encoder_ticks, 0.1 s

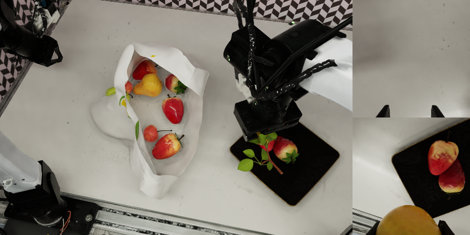R joints 47 89 80 -78 5 16, 202 -113 159, 8 -5 -100, 48 -87 8, 51. L joints 25 88 65 -42 16 31, 347 414 125, 48 -9 -87, -18 -98 0, 39. Camera -129 -12 690, 53 11 -84, 20 -98 -1
2579,3062,2956,1156,2103,2236,51,2336,3053,2792,1573,2230,2406,39

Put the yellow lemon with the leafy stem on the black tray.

2478,3054,2937,1185,2073,2112,46,2336,3053,2792,1573,2230,2406,40
